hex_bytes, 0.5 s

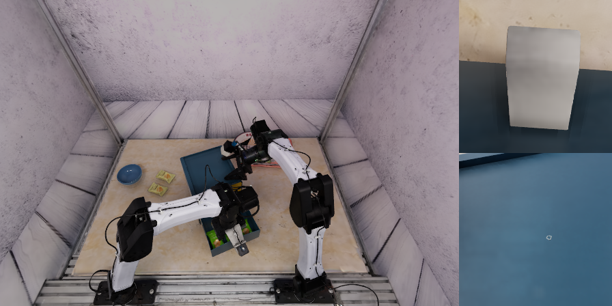R -18 658 501, -85 52 -9, -13 -4 99, 86. L -8 791 304, 3 100 -2, -89 2 -45, 53. Camera 892, -1 75 66, 100 1 0

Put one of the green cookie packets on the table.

8008008008008008000008037FF7FE7FE8017E7645
